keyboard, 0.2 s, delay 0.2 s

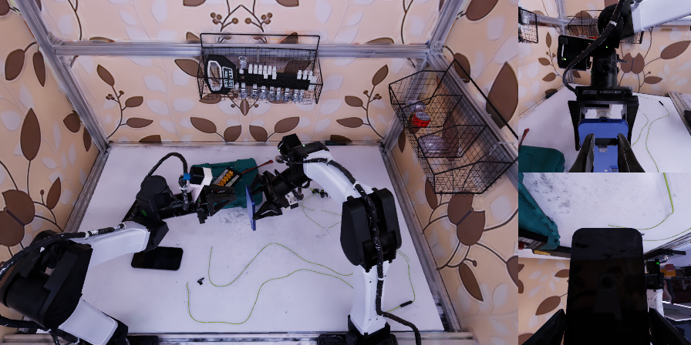R -11 716 479, -75 63 -21, 27 -1 -96, 71. L -72 640 460, 96 2 26, 26 -2 -96, 18. Camera 895, 0 77 64, 100 -1 0

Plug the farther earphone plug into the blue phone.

R> x21 L> d9 f2 w2 x15
